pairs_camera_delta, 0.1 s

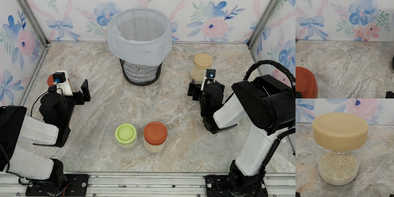R 248 -70 828, 14 -65 74, 99 8 -12, 94. L -293 -63 753, -1 -76 65, 100 -1 0, 94. Camera 714, 0 -56 -83

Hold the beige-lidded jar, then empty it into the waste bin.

R: position x=-8 y=-16 z=-5 rotation rx=+5.1 ry=+0.0 rz=+3.7
